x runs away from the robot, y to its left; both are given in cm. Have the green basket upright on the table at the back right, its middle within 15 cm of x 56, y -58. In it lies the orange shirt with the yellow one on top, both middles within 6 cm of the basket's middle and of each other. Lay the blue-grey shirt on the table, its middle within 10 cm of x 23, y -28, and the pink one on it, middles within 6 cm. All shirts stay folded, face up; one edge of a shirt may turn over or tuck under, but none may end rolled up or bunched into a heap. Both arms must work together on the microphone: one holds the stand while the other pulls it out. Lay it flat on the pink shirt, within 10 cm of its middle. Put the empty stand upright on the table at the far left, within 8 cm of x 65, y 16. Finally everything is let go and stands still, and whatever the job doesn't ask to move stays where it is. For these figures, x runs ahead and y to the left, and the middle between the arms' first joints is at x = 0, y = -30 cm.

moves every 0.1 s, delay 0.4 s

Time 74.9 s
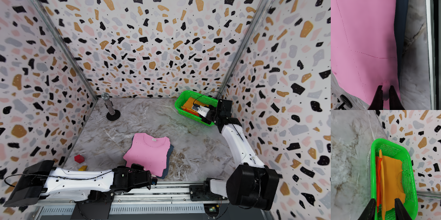C550 R556642370472558576545438564025 L466687293512587548475549417009

hold
hold
L500487499
L499474499
L501454503500498498500
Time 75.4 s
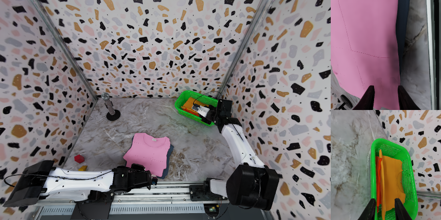C550 R556642370472558576545438564025 L466687293513587548475550417035

L500441507501495497500
L499453520502490494514
L498470530503485493514
L497490540504482492518
L503495542505481489511
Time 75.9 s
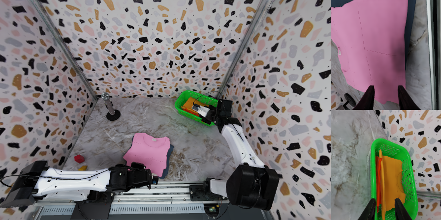C550 R556642370472558576545438564025 L469677294516586548477551417035

L510494544506481485516
L513495545507481483511
L511495547508481482512
L509495548508481482507
L505496548509481482500
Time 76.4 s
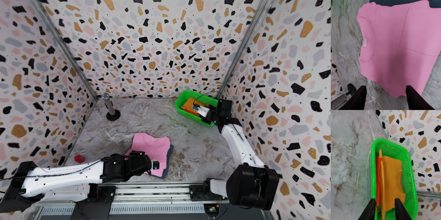C550 R556642370472558576545438564025 L470666306517581556499557418060

L501498548509481483500
L496498548509481483500
L493496550510481483500
L495498536508487487500
L493498535508487487500
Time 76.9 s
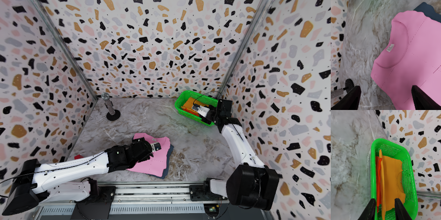C550 R556642370472558576545438564025 L472663323518572567530561427074

L491498537509486486500
L483497544510482485500
L479497546511481484500
L486497532509487488500
L484496531510487488500
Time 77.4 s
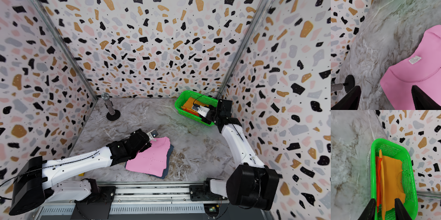C550 R556642370472558576545438564025 L469661338516561577554560441074

L481495532511486487500
L482499528508488490500
L477498529509487489500
L475497529511487488500
L477498525509488490500
